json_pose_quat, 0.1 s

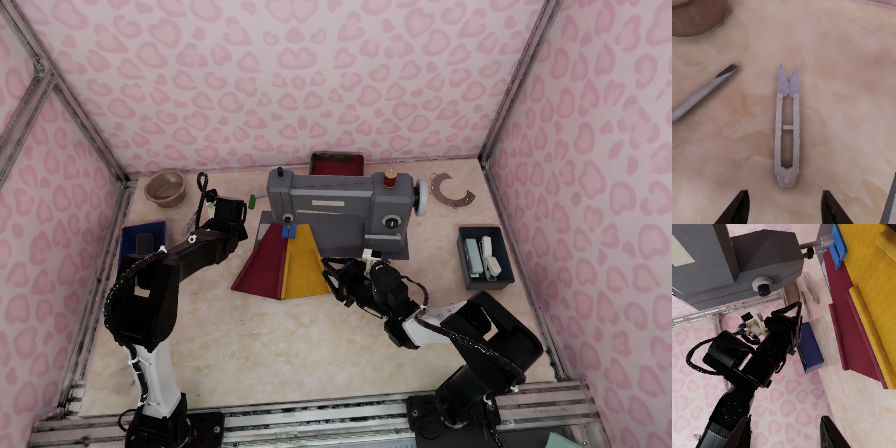R 308 -45 144, 65 74 -17, -27 1 -96, 40. L 495 228 63, 67 24 -71, 33 -94 0, 42. Camera -137 -36 998, 55 -4 -83, -7 -100 0
{"right": {"position": [0.308, -0.045, 0.144], "rotation": [0.622, -0.683, 0.347, -0.163], "gripper": 0.040}, "left": {"position": [0.495, 0.228, 0.063], "rotation": [0.066, -0.910, -0.156, -0.378], "gripper": 0.042}}

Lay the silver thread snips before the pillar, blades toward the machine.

{"right": {"gripper": 0.042}, "left": {"position": [0.508, 0.231, 0.046], "rotation": [0.063, -0.906, -0.154, -0.389], "gripper": 0.043}}
